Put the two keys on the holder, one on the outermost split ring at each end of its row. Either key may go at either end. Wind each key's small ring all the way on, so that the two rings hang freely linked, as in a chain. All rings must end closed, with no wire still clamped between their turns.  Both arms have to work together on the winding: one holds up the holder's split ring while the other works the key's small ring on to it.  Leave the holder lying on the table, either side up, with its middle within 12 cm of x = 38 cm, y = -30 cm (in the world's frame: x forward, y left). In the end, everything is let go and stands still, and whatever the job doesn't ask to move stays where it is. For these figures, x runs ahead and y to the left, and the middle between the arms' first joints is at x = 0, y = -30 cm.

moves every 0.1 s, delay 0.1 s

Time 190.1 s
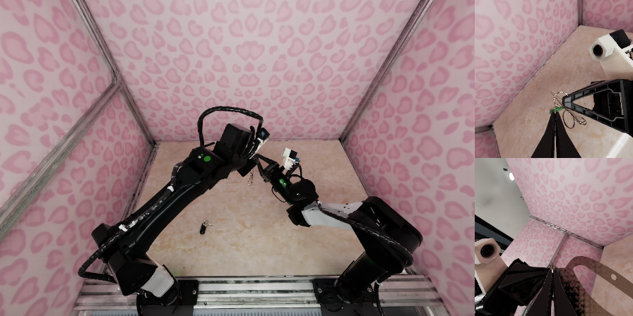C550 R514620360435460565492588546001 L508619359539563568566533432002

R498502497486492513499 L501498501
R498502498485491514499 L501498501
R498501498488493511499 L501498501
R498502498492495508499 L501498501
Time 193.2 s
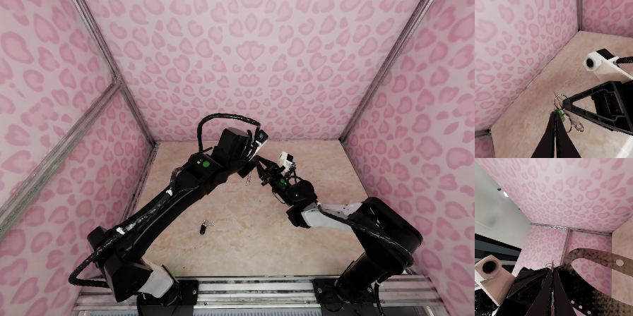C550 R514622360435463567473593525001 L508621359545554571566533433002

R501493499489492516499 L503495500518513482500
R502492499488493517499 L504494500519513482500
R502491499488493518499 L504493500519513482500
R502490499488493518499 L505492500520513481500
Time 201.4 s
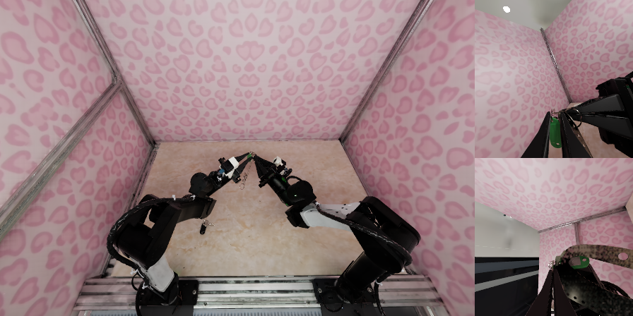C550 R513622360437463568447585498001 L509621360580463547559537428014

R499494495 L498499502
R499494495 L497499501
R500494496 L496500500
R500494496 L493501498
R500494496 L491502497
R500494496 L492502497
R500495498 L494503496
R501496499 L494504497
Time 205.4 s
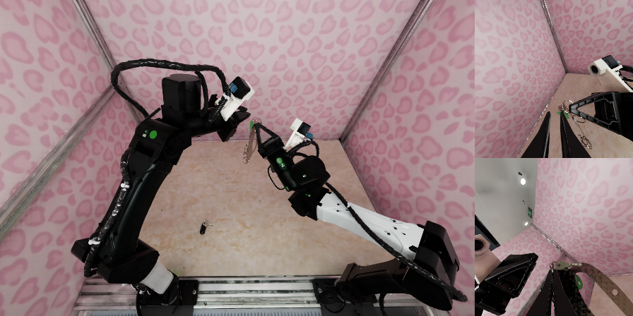C550 R512582357452459577532573560001 L506573359574530560549536421014

R498500502500504494499 L498536499488499511500
R498501502499502497499 L500525501493500508500
R498499502 L503518502496501506500
R498498501 L504513503497501504500
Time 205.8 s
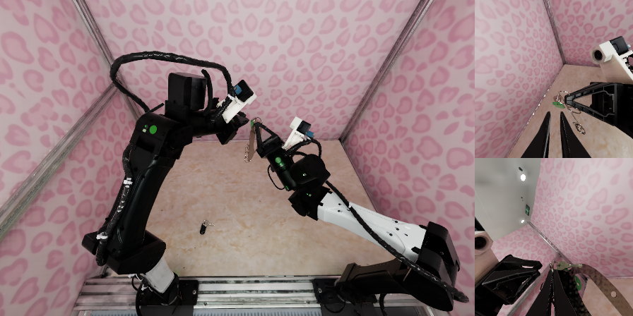C550 R512583358452461578538571559001 L504580358571540558548533419014

R498498501 L504509503498501503500
R498499500 L503504502
hold
R499502501 L500498499
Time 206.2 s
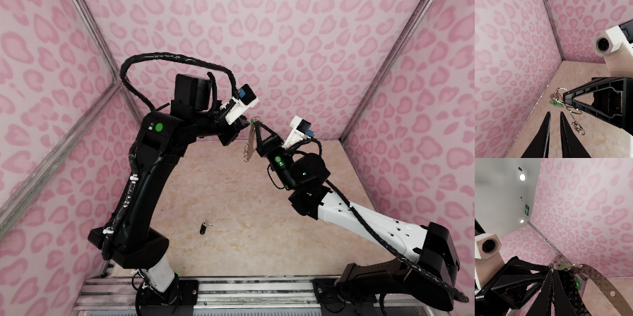C550 R512582358452461579538572559001 L505583359570544557547532418014

L500498499
L500498500
L500498500
L500498500
L500498500
L500498500
L500498500
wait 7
L503499501
L506499503
L506500503
L508504505
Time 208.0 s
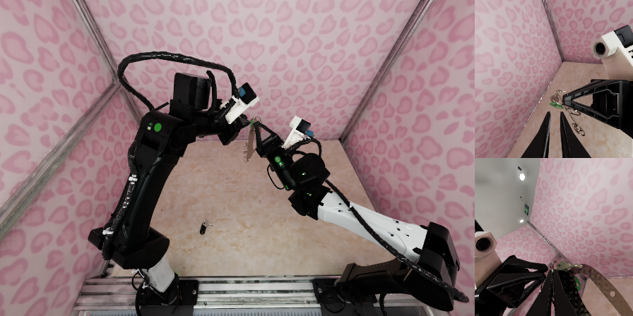C550 R512582358452461579538572558001 L506580358571542557546534418014

L508509507
L508509508
L507509509
L505506508
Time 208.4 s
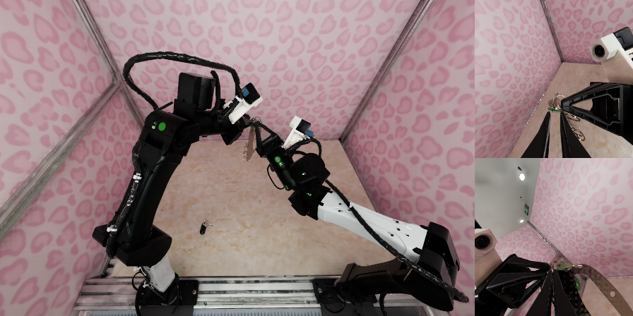C550 R512582358452461579538572558001 L508582359571543556545533417014

L504504506
L503503505
L503504504
L503504504
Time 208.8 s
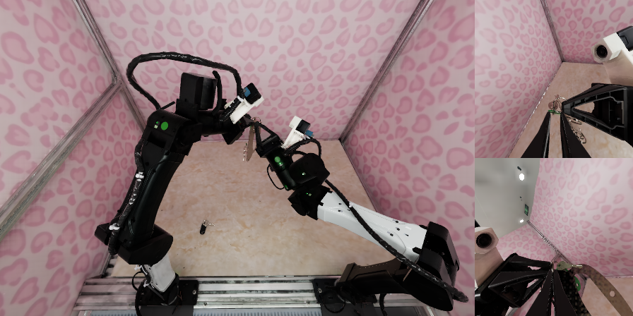C550 R512582358452461579538572558001 L508582360571543557546534418014

L503505504
L502505504
L501505503
L501504502
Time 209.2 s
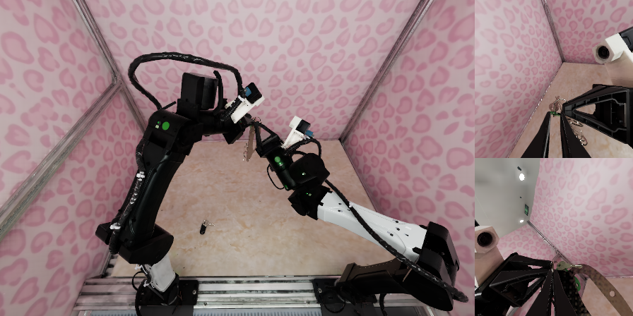C550 R512582358452461579538572558001 L508582360570543557546534418014

L501504501
L501503501
L500503501
L500503500
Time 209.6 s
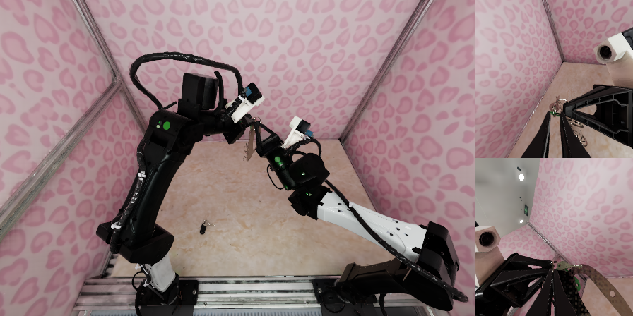C550 R512582358453461579538572558001 L509582361570543557547533418014

L500503500
L500503500
R499498499 L500502499
R499498498
R499498498
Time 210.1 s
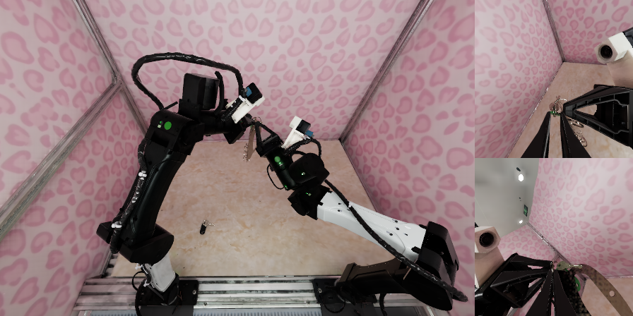C550 R512583358453462580538572557002 L509583361570543557547533418014

R499498498
R499498499
R499498499
R499498498
R499498498
R499498499
R499498499
R499498499 L500501499500500500495
R499499499 L500501499500500500495
R499498499 L499500500500500500494
R500497498 L499498500501500500495
R500496498 L499497500501500500495
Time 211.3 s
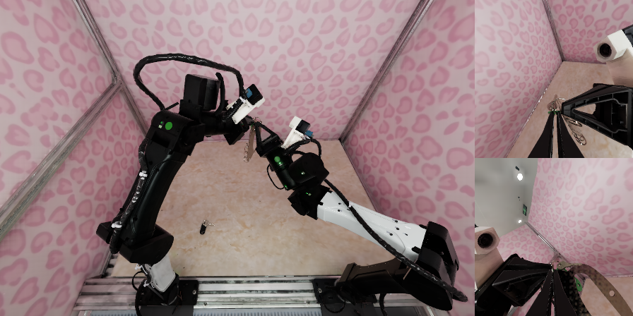C550 R512583359453462580539572557002 L509584361570544557546533418003

R500497498 L499497500
R499497498 L499497500
R499497498 L499497500
R500497498 L499497500
R500497498 L499497500501500500505
R500497498 L499498500
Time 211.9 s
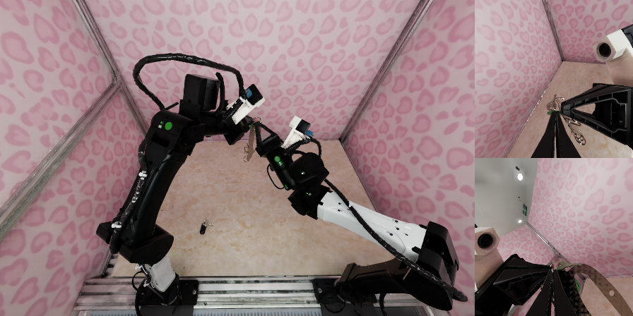C550 R512583359453462580539572557002 L509583360570544557546533418002

R500498498
hold
hold
R501499499497499500499 L500499501501501498500
R502498498493499499499 L500500501502502496500
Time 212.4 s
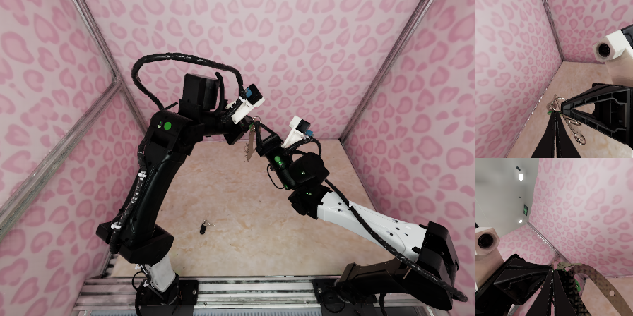C550 R512582359453462579539572558002 L509583360570543557546533418002

R504498498492498501499 L501500501503502495500
R506497497492497503499 L503498499504504494500
R508496496494497506499 L504496499504504493500
R507495496495497507499 L504495499504505492500
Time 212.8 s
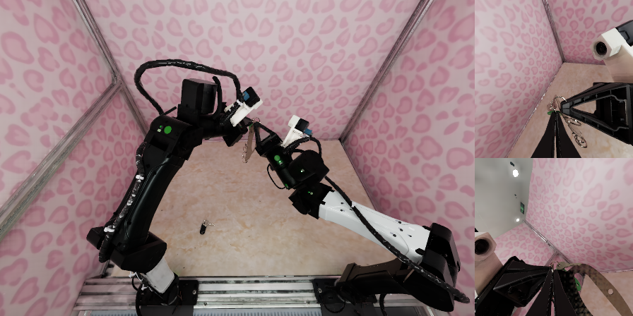C550 R512584359451467581538576554002 L508585361572540557547534418002

R507495497496498506499 L504494499503504493500
R507495497497499504499 L504494500502503495500
R507495497498499503499 L504494500501502496500
R506495497 L503495500501501497500
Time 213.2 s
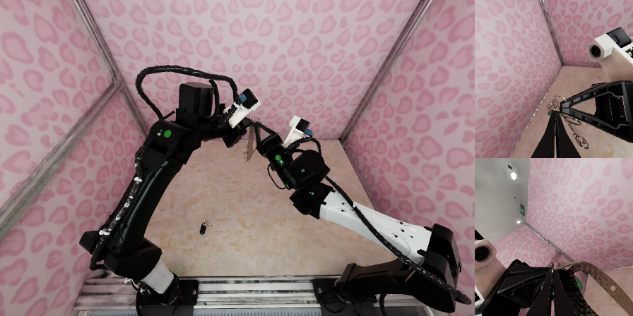C550 R512583359451467581533578552002 L508584360574536556546534418002

R506496497 L503496500501501497500
R505497498 L502497500
R503499499
L499499502
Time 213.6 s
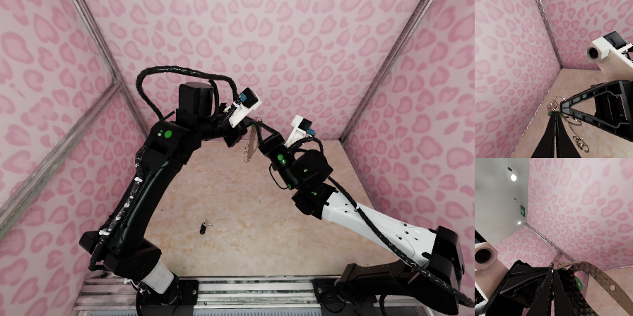C550 R513582358452467581532579552002 L510583360577534554545533417002

L498500502
L497500502
L497500502
L498500501
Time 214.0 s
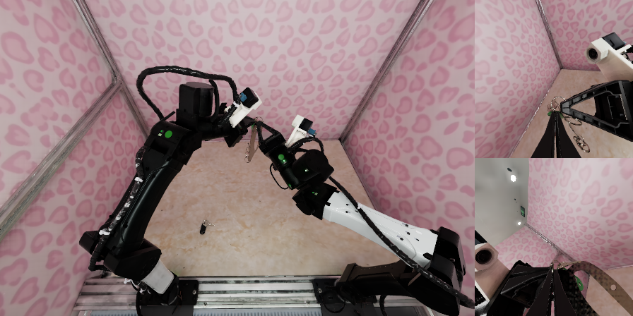C550 R513582358452467581532580552002 L510583360577534554545533417002

L498500501
L498500502
L498500502
L498500502
L498500502
L498500501
L498500501
L498500502
L498500501
L498500501
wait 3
R501500501499500501499 L499500501501500498500
R502501501498499503499 L499500501503501496500
R502501502497498506499 L499500501504502494500
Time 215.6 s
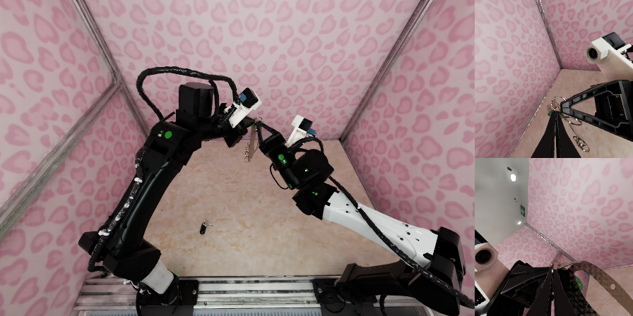C550 R513583358451468581532580551002 L509584360577533555545533417002

R504500502496498508499 L500498501504503492500
R504499502495498510499 L501497502504505491500
R505500503494498511499 L502497502504505491500
R505500502496498510499 L502496502503505493500
